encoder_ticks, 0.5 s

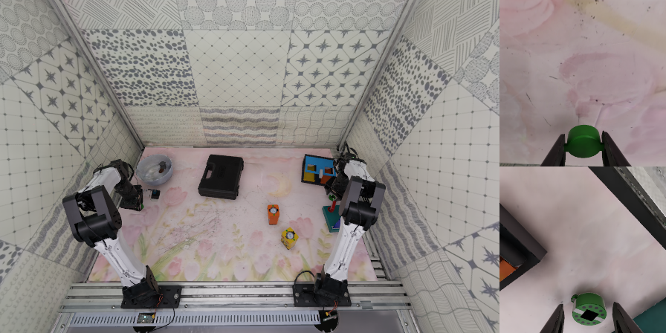R joints -20 127 100 -62 0 29, 402 -451 19, 0 0 -100, -76 -65 0, 47. L joints 23 114 86 -62 -1 106, 342 449 47, -2 0 -100, -99 -11 2, 35. Camera -106 -40 878, 63 -1 -78, -1 -100 1
1824,3499,3188,1341,2049,2378,47,2305,3350,3032,1339,2035,3260,35

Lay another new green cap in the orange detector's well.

1824,3499,3188,1341,2049,2379,20,2299,3331,3027,1298,2107,3220,24
